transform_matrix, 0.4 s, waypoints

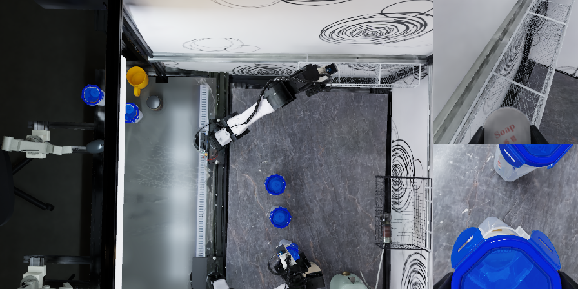R 309 -162 189, 0 37 -93, 84 50 20, 85. L 377 539 433, 72 35 -60, 43 -90 0, 40. Camera 23 256 2016, -1 2 -100, 100 2 -1
right matrix: -0.537 0.844 -0.001 0.309 0.782 0.498 0.374 -0.162 0.316 0.200 -0.928 0.189; gripper: 0.085
left matrix: 0.539 0.429 0.725 0.377 0.252 -0.903 0.347 0.539 0.804 -0.005 -0.595 0.433; gripper: 0.040

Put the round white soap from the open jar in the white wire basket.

right matrix: -0.504 0.861 -0.074 0.306 0.794 0.495 0.354 -0.162 0.341 0.119 -0.932 0.165; gripper: 0.080
left matrix: 0.581 0.446 0.681 0.386 0.286 -0.895 0.342 0.550 0.762 -0.004 -0.647 0.410; gripper: 0.033
